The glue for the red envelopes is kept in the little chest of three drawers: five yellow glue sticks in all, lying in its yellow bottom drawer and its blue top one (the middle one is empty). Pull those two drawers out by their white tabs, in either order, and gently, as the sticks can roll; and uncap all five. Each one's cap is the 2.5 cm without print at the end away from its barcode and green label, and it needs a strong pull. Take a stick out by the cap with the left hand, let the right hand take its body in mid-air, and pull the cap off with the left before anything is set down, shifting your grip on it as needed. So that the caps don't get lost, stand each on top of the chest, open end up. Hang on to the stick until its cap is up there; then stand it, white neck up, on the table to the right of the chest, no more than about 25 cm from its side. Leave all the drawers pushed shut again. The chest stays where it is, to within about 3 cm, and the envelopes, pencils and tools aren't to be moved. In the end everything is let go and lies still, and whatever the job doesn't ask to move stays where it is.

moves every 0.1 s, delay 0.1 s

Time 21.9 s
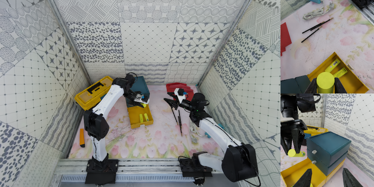C551 R537645363414506551550489586046 L503659358574567492463529412024

R462486489506478501500 L519421500494493472490
R469489491507481501500 L517427500496495475490
R475493493506484501500 L514437499496496478490
R480497496505487501500 L511446498496497481490
R483500497504489501500 L509451498498498484490
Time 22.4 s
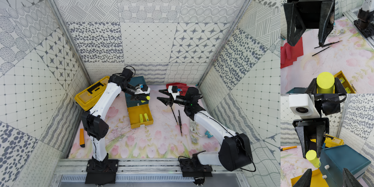C551 R525639361405502532531483594046 L508644360587549494478526406024

R485501497504491501500 L507454499500499485490
R488502498503493500500 L506457498501500487490
R489501498503494500500 L506462498501500488490
R490502499503494500500 L506464498502500489490
R490503499502494500500 L506467499501500489490
